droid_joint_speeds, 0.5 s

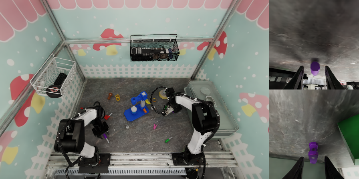R joints 12 107 69 -46 21 -105, 356 -294 37, 17 -35 -92, 89 45 -1, 39. L joints -3 88 42 -62 12 -36, 152 263 19, -29 -20 -94, 59 -81 -1, 39. Camera -115 47 883, 63 -1 -78, -1 -100 0

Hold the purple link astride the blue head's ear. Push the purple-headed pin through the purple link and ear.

[-0.03, 0.03, -0.05, 0.07, -0.01, -0.01, 0.59, 0.00, 0.00, 0.00, 0.00, 0.00, -0.02, 0.59]
